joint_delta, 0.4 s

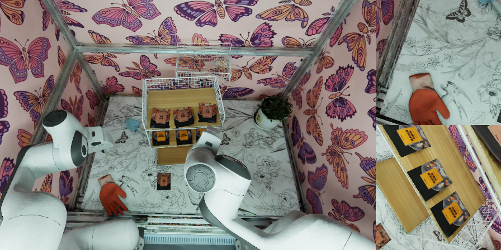R joints 42 -39 9 -152 -32 132 48, 301 -27 410, 59 -5 -80, 72 -41 56, 78. L joints 12 -38 6 -158 4 119 41, 314 410 316, 0 -1 -100, 33 -94 1, 78. Camera 0 20 1133, 49 0 -87, 2 -100 1

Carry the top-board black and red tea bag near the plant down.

R406454544461246562490500 L500493502499504496498500
